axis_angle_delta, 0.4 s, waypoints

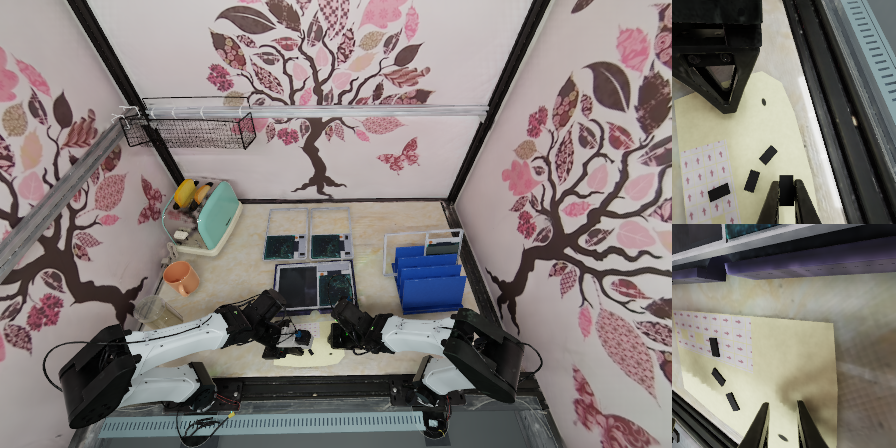R 139 -48 20, 16 52 -84, 8 -86 -51, 19. L 99 50 59, -16 -62 -77, -97 22 3, 9. Camera -127 -62 892, 64 0 -77, -2 -100 -1

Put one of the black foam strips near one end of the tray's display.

right position: 0.0 0.0 0.0; gripper: 1.8
left position: 15.2 -7.0 1.9; rotation: -0.10 -0.17 0.98 8.6; gripper: 0.5
